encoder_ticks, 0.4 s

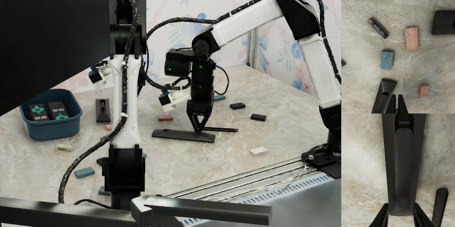R joints 48 114 83 -57 0 -4, 253 -29 41, 2 2 -100, 78 -63 0, 32. L joints -26 117 104 -71 0 -95, 372 120 109, 7 -4 -100, 93 -36 8, 0. Camera -829 658 639, 80 -44 -40, -48 -88 1
2592,3343,2993,1394,2050,2006,32,1751,3381,3229,1237,2046,963,0

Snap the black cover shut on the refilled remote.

2592,3358,2989,1400,2053,2011,33,1751,3381,3229,1237,2046,963,0
